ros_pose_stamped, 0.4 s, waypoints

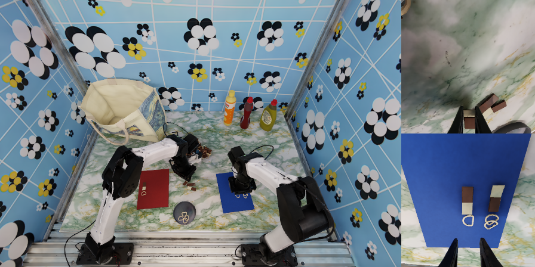R 232 -219 54, -1 0 -100, 13 -99 0, 25. L 310 12 22, -16 -17 -97, -59 -77 23, 13. Camera -120 -60 886, 63 1 -77, 1 -100 -1
right_pose: {position: {x: 0.2324, y: -0.2188, z: 0.0542}, orientation: {x: -0.998, y: -0.067, z: 0.003, w: 0.000}}
right_gripper: {position: 0.0247}
left_pose: {position: {x: 0.3103, y: 0.0119, z: 0.0225}, orientation: {x: 0.940, y: -0.321, z: -0.047, w: 0.106}}
left_gripper: {position: 0.0133}

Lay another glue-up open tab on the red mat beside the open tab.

right_pose: {position: {x: 0.2323, y: -0.2186, z: 0.0541}, orientation: {x: -0.998, y: -0.067, z: 0.004, w: 0.000}}
right_gripper: {position: 0.0238}
left_pose: {position: {x: 0.3120, y: 0.0107, z: 0.0442}, orientation: {x: 0.940, y: -0.322, z: -0.038, w: 0.108}}
left_gripper: {position: 0.0091}
